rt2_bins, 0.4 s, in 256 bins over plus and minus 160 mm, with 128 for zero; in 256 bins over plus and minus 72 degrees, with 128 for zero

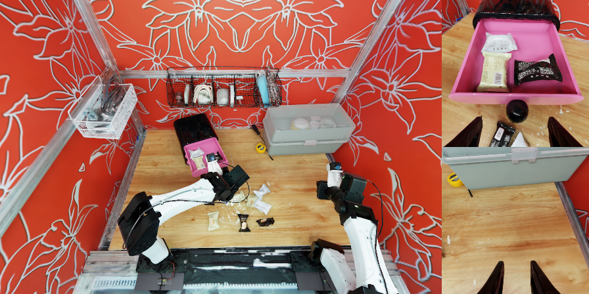R 265 -361 161, 76 -8 -64, -10 -100 0, 31. L 311 108 178, 78 28 -56, 36 -93 3, 68. Camera -122 69 874, 64 0 -77, 0 -100 -1

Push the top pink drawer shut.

0 128 128 128 128 128 128 172 176 148 124 131 129 127 64
